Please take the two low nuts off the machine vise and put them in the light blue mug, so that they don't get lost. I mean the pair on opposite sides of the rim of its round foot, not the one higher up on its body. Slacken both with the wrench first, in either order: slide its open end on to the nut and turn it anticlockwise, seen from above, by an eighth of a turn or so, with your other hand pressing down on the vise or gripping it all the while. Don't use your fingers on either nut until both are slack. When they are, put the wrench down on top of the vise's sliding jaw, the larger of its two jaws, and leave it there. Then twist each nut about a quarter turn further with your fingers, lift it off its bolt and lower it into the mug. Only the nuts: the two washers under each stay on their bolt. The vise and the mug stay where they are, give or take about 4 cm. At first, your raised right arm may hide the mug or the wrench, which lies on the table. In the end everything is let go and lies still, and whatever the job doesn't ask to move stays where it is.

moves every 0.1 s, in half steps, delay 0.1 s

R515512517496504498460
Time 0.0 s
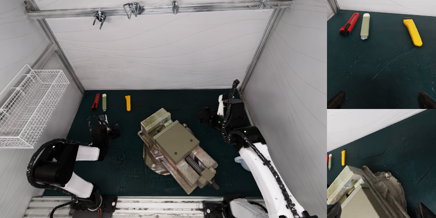C551 R543653366475559577589546494093 L410703387486541590599500515092

R527526533490506496460
R542540550486508495462
R549538558486508493482
R545526556490504492491
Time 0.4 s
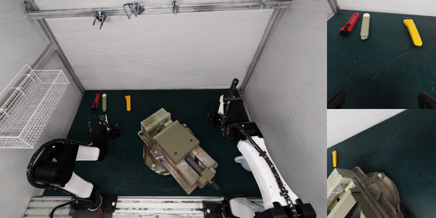C551 R548660371479565573589544486041 L410703387486541590599500515092

R543522558490502492500
R545524558488502493500
R547530558486504491500
R534522537488502493500
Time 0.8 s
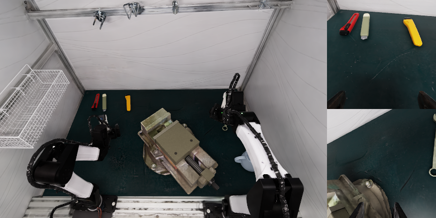C551 R556666381485571569589539478037 L410703387486541590599500515092

R536526534486500493500
R544530538484502491500
R552538552479504489500
R540534534484504491500
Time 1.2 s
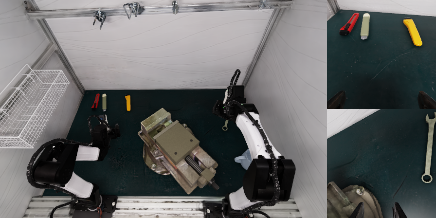C551 R562672388489576563590535474037 L410703387486541590599500515092

R539538530481502489500
R545536532479504487500
R558542547477504485500
R547538532481504487500
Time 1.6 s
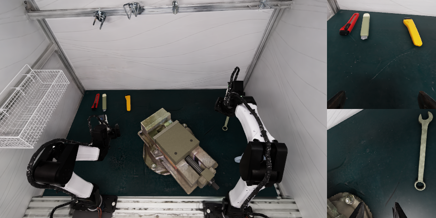C551 R568678396493582557590529469037 L410703387486541590599500515092

R547544524479502487500
R549544524477502487500
R558548541477504485500
R547544526479502487500
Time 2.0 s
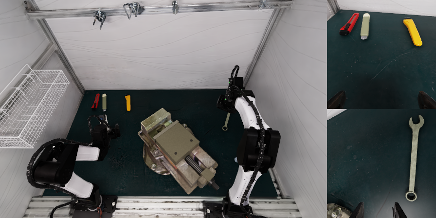C551 R575684403499586551591522465037 L410703387486541590599500515092

R545550518477502487500
R547550520477502487500
R558554533479502487500
R549550518481502489500
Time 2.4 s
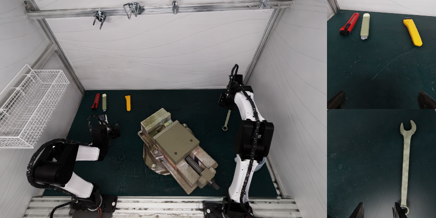C551 R581691410504590544591515462037 L410703387486541590599500515092

R549556512479502489500
R547556514481500489500
R549554526483500489500
R545554514484500491500
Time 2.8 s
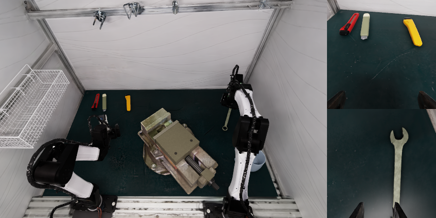C551 R588698416509591540591509460037 L410703387486541590599500515092

R538552504484500491500
R532544499486500493500
R528536501488500493500
R524534501490500494500
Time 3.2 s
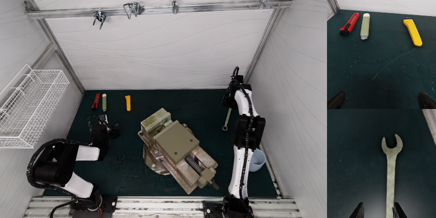C551 R593705419512592536591504459037 L410703387486541590599500515092

R522532497488500495500
R520530493488498495500
R518528493490498496500
R516530491490500496500
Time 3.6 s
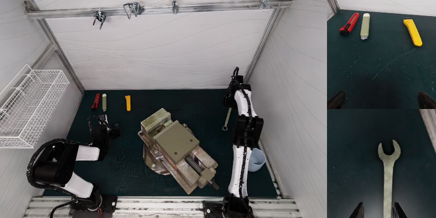C551 R596707421514593535591502459037 L410703387486541590599500515092

R516530493490500498500
R514530495492500498500
R510526492492500498500
R507522488492500498500
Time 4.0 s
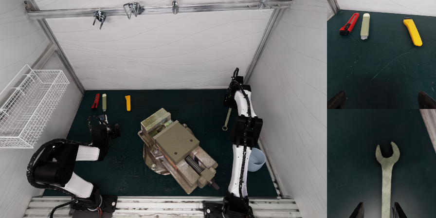C551 R597709422514593535591502459037 L410703387486541590599500515092

R507520488492500498500
R507520488492500498500
R507520488492500498500
R507520488492500498500
R506520490492500498500
R504520490492500498500
R502516492492500500500
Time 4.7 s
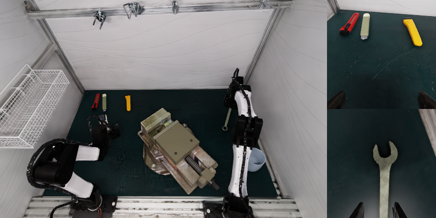C551 R598711421515593533591500459037 L410703387486541590599500515092

R500504496
R500492500
R500484502
R500486504
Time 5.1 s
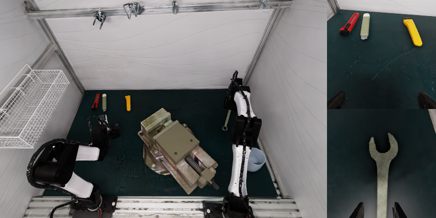C551 R598714420514594529591499459037 L410703387486541590599500515092

R500486504
R500486504
R500490502
R500492502
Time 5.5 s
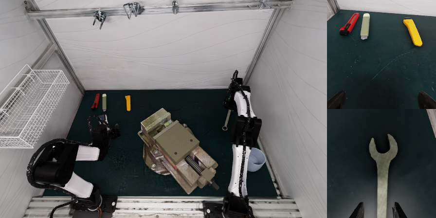C551 R598713420515594530591499459037 L410703387486541590599500515092

R500492502
R500492502
R500492502
R500492502
R500492502
R500492502
R500492502
R500492502
R504500506
R508508510
R511516512500500500500
R509528512
R506548504492500502500
R500574492484500505500
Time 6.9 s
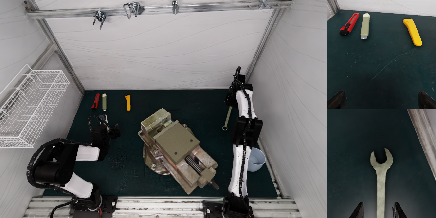C551 R600707424516592536591500458037 L410703387486541590599500515092

R497584488482500505500
R497578486484500505500
R497568488486500505500
R496566490488500505500
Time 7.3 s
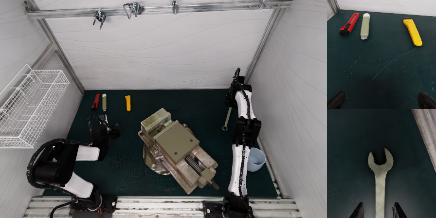C551 R600711424516593534591500458037 L410703387486541590599500515092

R496564490488500505500
R496564490488498505500
R496560490488498505500
R496560490488498505500
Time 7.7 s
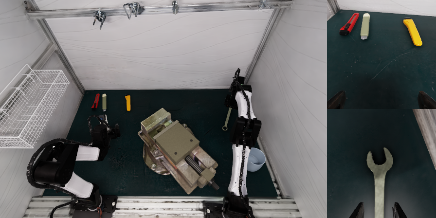C551 R601712423516593534591500458037 L410703387486541590599500515092

R496560490488500505500
R494560492488500505500
R496554492490500502500
R496534494494500502500
R498508498
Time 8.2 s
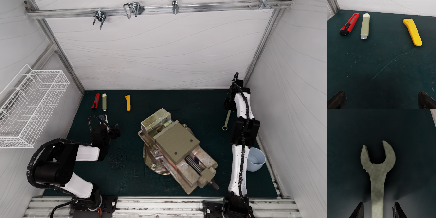C551 R600719422515595529591499458037 L410703387486541590599500515092

R498494504
R498494502
R498494500
R498494500
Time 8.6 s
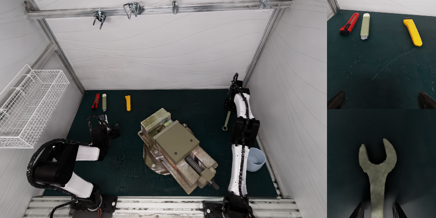C551 R600720422515595529591499458037 L410703387486541590599500515092

R498494500
R498494500
R498494500
R498494500500500500463
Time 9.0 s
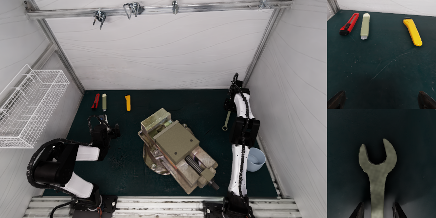C551 R600720422515595529591499458037 L410703387486541590599500515092

R498494500500500500463
R498494500500500500485
R500496498500500500487
R500494498500500500487
R500496498500500500487
R498480494 L512492501496508500460
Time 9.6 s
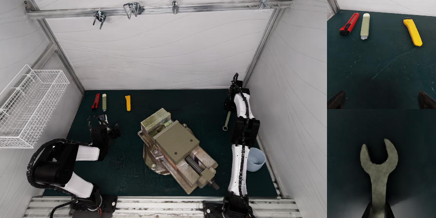C551 R600720422514595529591499458014 L410703387486541590599500515092

R496466490 L524482505492516498460
R493442478 L540464506488528499460
R493418468 L556448510484536499460
R482404463504490500490 L570442505478544499460
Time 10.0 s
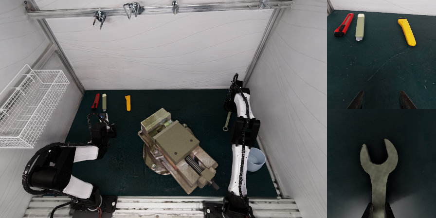C551 R600719419514596526591498458015 L413699388492543590600500509035

R473394469510480500490 L578448497470548501475
R461410472510470500490 L579458484464550506493
R457428476510462500490 L581464474462548508500
R457450488510464500490 L567478471466540507500
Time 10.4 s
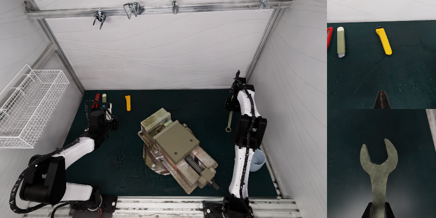C551 R596707411511596526594499465015 L423685391510550586599500488000

R449460488510460500490 L565476467468538507500
R443462486512458499490 L565470465470538509500
R445460484512460499490 L563464469474536509500
R441454485516458499490 L567462469474538509500
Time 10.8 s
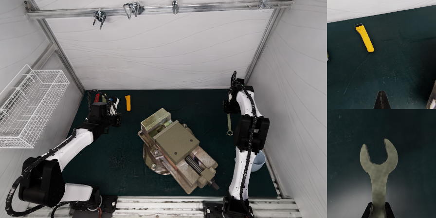C551 R588705405505597525598500482015 L433678390523560577596501471000

R437456485518456499490 L569470467472538511500
R441464485516458499490 L561482467472534511500
R435468483514456499490 L566486463473536513500
R431474481514454499490 L568488459471538515500
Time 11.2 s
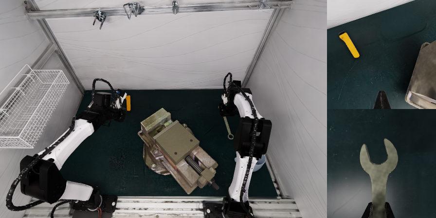C551 R579702399499596527600501501015 L444669388533566567589502455000

R441478483514460499490 L560492463475534513500
R435480477514458501490 L564500461475536513500
R431480477516456501490 L566508455475538515500
R441482481514462501490 L558510461477534513500
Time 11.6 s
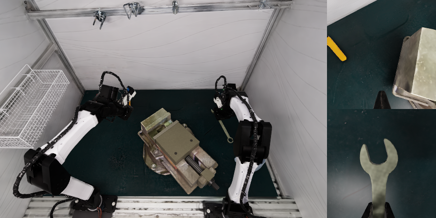C551 R569701393493596527598501520015 L455665385538574555581502441000

R433484479514458501490 L560516461479534513500
R431488479516454501490 L558524459479536513500
R443492480514462501490 L549522466480530511500
R437494479514458503490 L547532466482530509500
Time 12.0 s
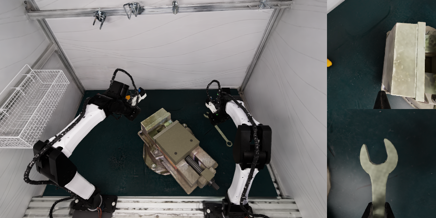C551 R559702386488596526592501539015 L465666381542581542570502428000

R433498479514454505490 L543536466482528509500
R429504473514448505490 L533546473486522507500
R427506471512446507490 L523552481490514502500
R439508483512454507490 L507550488494508500500
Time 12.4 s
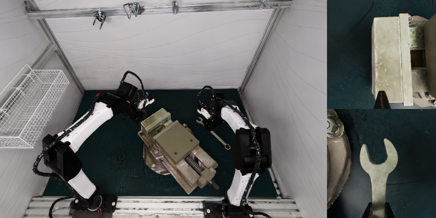C551 R550705379482595524582501558015 L471671378542585532561500421000

R452508490512460507490 L506548492496506500500
R462506498512470507490 L504536494496504500500
R468506499512476507490 L504530496496504500500
R476502505510484506490 L500536490492504504500
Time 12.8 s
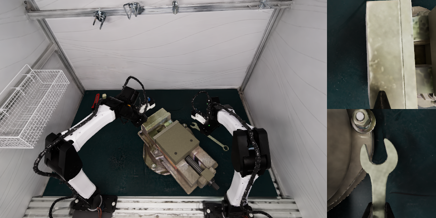C551 R544708375476595521571502571015 L470678377541586530560499420000

R480502507510488506490 L493544484488502507500
R484498511510492506490 L489550480484502511500
R486500509508494506490 L487558477483502513500
R486498507506494506490 L483566475481500515500
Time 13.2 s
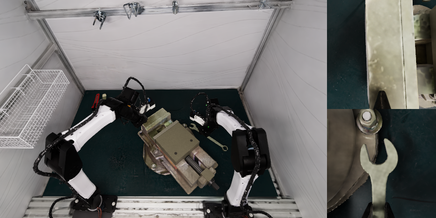C551 R543710375475594521568501573015 L470679376541586529560499420000

R486496507506496506490 L483566475481500515500
R486496505506496506490 L481570473479500517500
R486498505504496504490 L479576469475500517500
R486496505504496504490 L477580467473500519500
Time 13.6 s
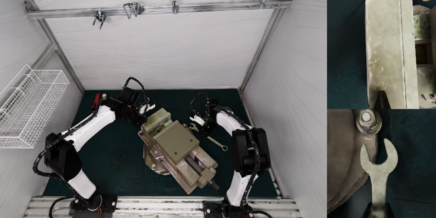C551 R543710375475594522568501574015 L470679376541586530560499420000

R488496505504496504490 L474586463471500521500
R492496504504496504490 L472590461471500521500
R496498502 L472592461469500523500
L472592461469500521500
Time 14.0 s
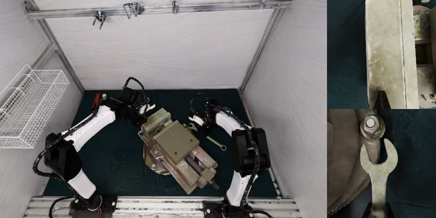C551 R541710376473593523566501575015 L470679376541586530560499420000

L472590461469500521500
L472590463471500521500
L472590461469500521500
L472590461469500521500
L472590461469500523500
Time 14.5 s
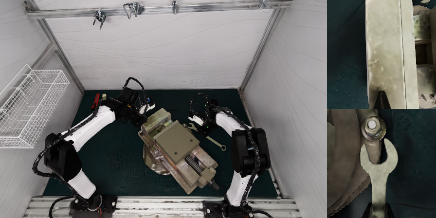C551 R541710376472593523566501575015 L470679376541586530560499420000

L472590461469500521500
L472590463471500521500
R502498506502506496490 L474590463471500521500
R501496514504510494490 L474590461469500521500
R500506510502510494490 L472590461469500523500
R502514506500508494490 L472590461469500523500
R504516504498508494490 L472590463471500521500
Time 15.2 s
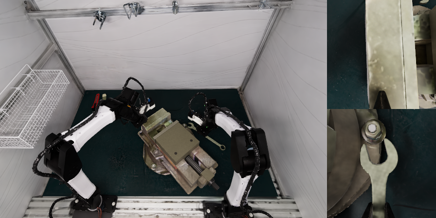C551 R540710376473593525566500575015 L470679376541586530560499420000

R504522500496506494490 L474590463471500521500
R500524498494506494490 L472590463469500521500
R498524500494506494490 L472590461469500523500
R496524502494506494490 L472590461469500523500
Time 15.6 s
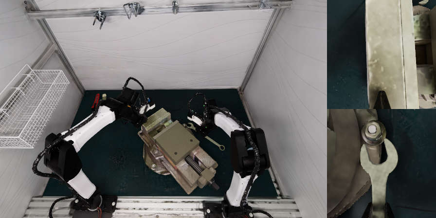C551 R539710376473593525567499574015 L470679376541586530560499420000

R496522506494506494490 L474590463471500521500
R496522508494504494490 L474590463471500521500
R500522508496504494490 L472590463469500521500
R502518510496506494490 L472590461469500523500
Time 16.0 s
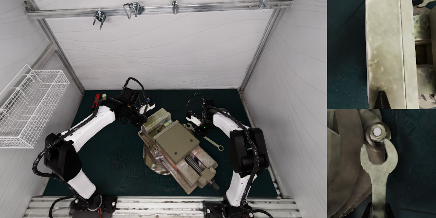C551 R538711376473593524567500575015 L470679376541586530560499420000

R504516510498506494490 L472590461469500523500
R504516510498506494490 L472590463469500521500
R504514510498506496490 L474590463471500521500
R506516510496506496490 L474590463471500521500
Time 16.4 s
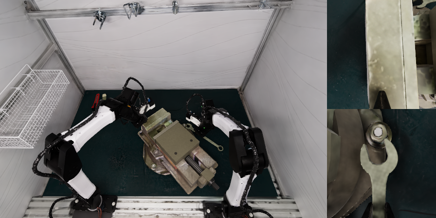C551 R537711376474594524567500574015 L470679376541586530560499420000

R504514510496504496490 L472590463469500521500
R504508508 L472592461469500523500
R502498506 L472590461469500523500
R500496502 L472590463469500521500
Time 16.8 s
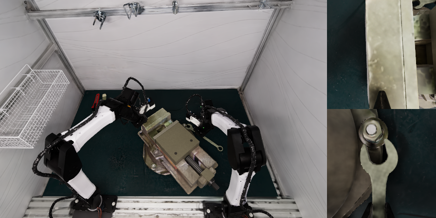C551 R538713377476594523568500573015 L470679376541586530560499420000

L474590463469500521500
L474590463469500521500
R500500496 L474590463469500521500
L474590463469500521500
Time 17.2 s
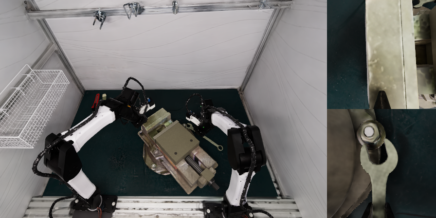C551 R538713377476594523568499573015 L470679376541586530560499420000

L474590463469500521500
L474590463469500521500
L472590463469500521500
L474590463471500521500
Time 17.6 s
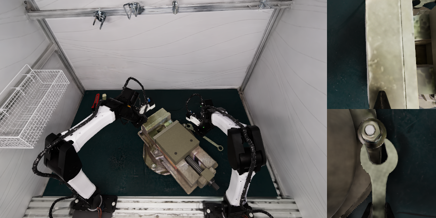C551 R538713377476595523568500573015 L470679376541586530560499420000

R498502502 L474590463469500521500
R496504502 L472590463469500521500
R494504502 L472590463469500523500
R492504504 L474590463469500521500
R492504506 L474590463469500521500
R492502506 L472590463469500521500
R492502506 L472590463469500521500
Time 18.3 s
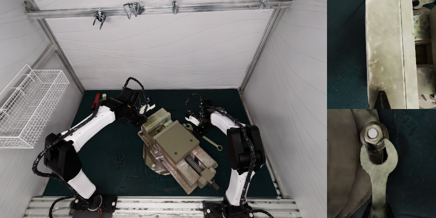C551 R537713377476594522568500573015 L470679376541586530560499420000

R492502506 L474590463469500521500
R490504506 L474590463469500521500
R490506506 L474590463469500521500
R488506505 L474590463469500521500
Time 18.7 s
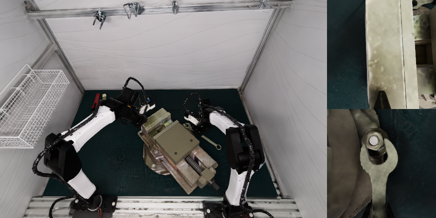C551 R536713378476594523568500574015 L470679376541586530560499420000

R488506507 L474590463469500521500
R488504509 L472590463469500521500
R486506509 L472590463469500521500
R490504506 L474590463469500521500
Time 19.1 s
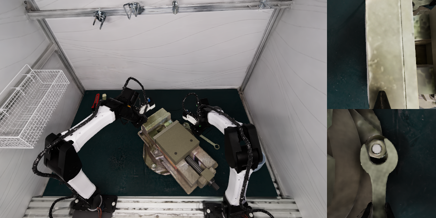C551 R533713379476594523568500574015 L470679376541586530560499420000

R496506502 L474590463471500521500
R500504500 L474590463469500521500
R502504500 L472590463469500521500
R502506500 L472590461469500523500
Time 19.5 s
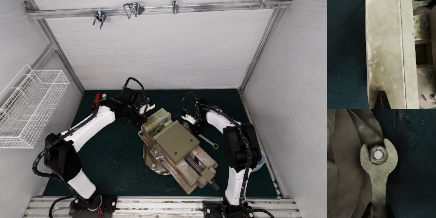C551 R532713380476594523568500573015 L470679376541586530560499420000

R502504500 L474590463469500521500
R502504500 L472590463469500521500
R502504500 L472590463469500521500
L474590463469500521500
L474590463469500521500
L474590463469500521500
R500502498498486500490 L474590463469500521500
R500504494498474500490 L474590463469500521500
R504502500496462502490 L472590463469500521500
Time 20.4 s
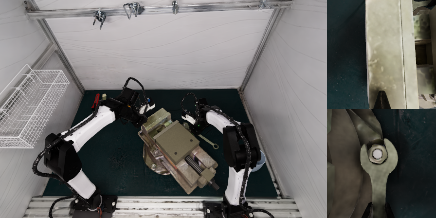C551 R533714380476595522567500574015 L470679376541586530560499420000

R506498502496454504490 L472590463469500521500
R504498506496448506490 L474590463469500521500
R506498502496444506490 L474590463469500521500
R504498504496444506490 L474590463469500521500
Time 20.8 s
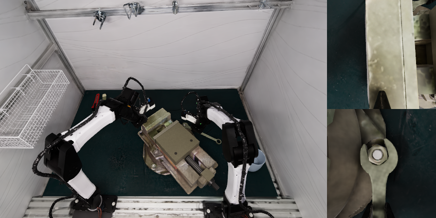C551 R534714382474595516553500585015 L470679376541586530560499420000

R504498506498438506490 L474590463469500521500
R504498508498436506490 L474590463471500521500
R502498508498434508490 L472590463469500521500
R500498510500434508490 L472590463469500523500
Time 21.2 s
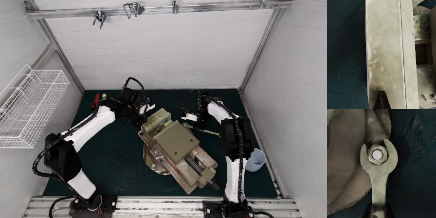C551 R535714384471595508534502594015 L470679376541586530560499420000

R499498512500436508490 L472590461469500523500
R496498504500452508490 L474590463469500521500
R494498502500464508490 L472590463469500521500
R494498502498472508490 L474590463469500521500
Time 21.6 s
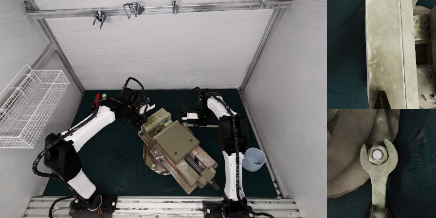C551 R536714388470595502508501600015 L470679376541586530560499420000

R494496502498476508490 L474590463469500521500
R494496502496480508490 L474590463469500521500
R494496504498482510490 L472590463469500523500
R494496506500484510490 L474590463469500521500
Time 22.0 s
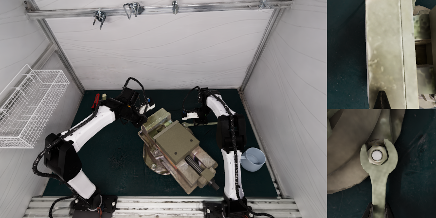C551 R536714389470595499498500600015 L470679376541586530560499420000

R494496504500488510490 L472590463469500521500
R494496502500492510490 L474590463469500521500
R494496500498496508490 L474590463469500521500
R494496500498498508490 L474590463469500521500
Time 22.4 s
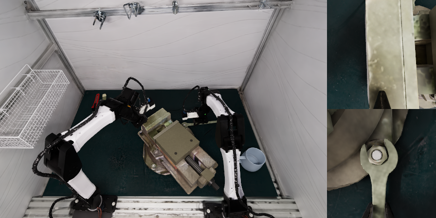C551 R536714390470595498492500600015 L470679376541586530560499420000

R494496498498498508490 L472590463469500521500
R494496498500498510490 L472590463471500521500
R494496498500500508490 L474590463469500521500
R494498498500500508490 L474590463469500523500
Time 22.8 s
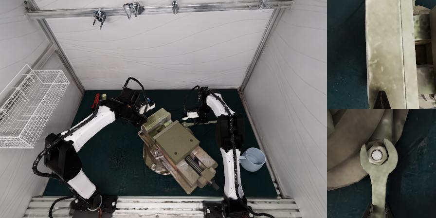C551 R536714390469595497492500600015 L470679376542586530560499420000

R494498498 L472590463469500523500
R494498498 L472590463469500521500
R494500498 L472590463469500521500
R496500498 L472590463469500521500
